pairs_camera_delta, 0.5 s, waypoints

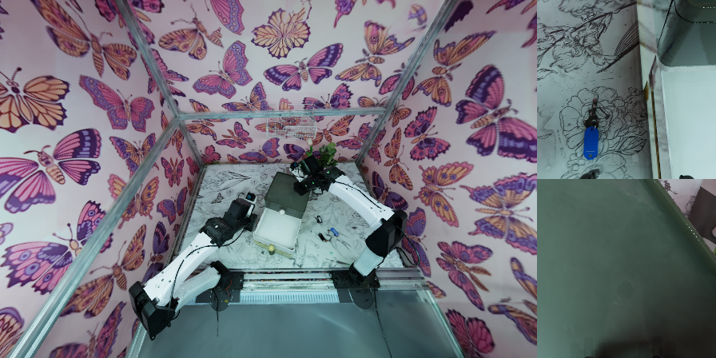R 146 44 806, -27 22 94, 82 -45 34, 32. L -78 170 747, 30 0 95, 91 30 -29, 42. Camera 877, -3 -63 -77

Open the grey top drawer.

R: position x=+1 y=+6 z=+5 rotation rx=-1.5 ry=+0.6 rz=-1.1 grip=-1 | L: position x=+111 y=+26 z=-27 rotation rx=+7.4 ry=+0.8 rz=-4.4 grip=+5
